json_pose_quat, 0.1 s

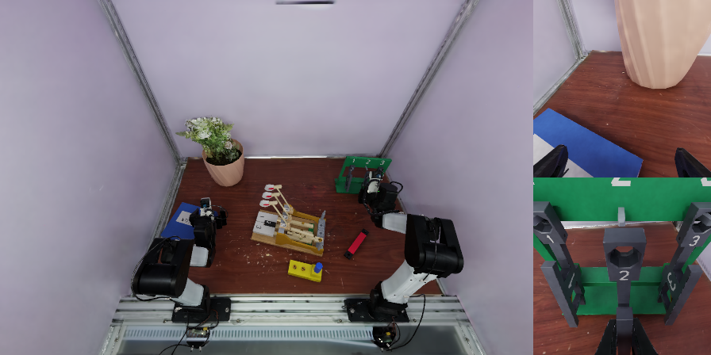R 461 -371 106, 90 -9 -43, -10 -100 0, 10. L 358 325 95, 94 19 -28, 17 -98 -9, 86. Camera -123 67 884, 64 1 -77, 0 -100 -1
{"right": {"position": [0.461, -0.371, 0.106], "rotation": [0.026, 0.845, -0.041, 0.533], "gripper": 0.010}, "left": {"position": [0.358, 0.325, 0.095], "rotation": [0.085, -0.798, -0.042, -0.595], "gripper": 0.086}}

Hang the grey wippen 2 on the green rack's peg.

{"right": {"position": [0.461, -0.371, 0.109], "rotation": [0.025, 0.843, -0.041, 0.535], "gripper": 0.000}, "left": {"rotation": [0.084, -0.798, -0.043, -0.596]}}
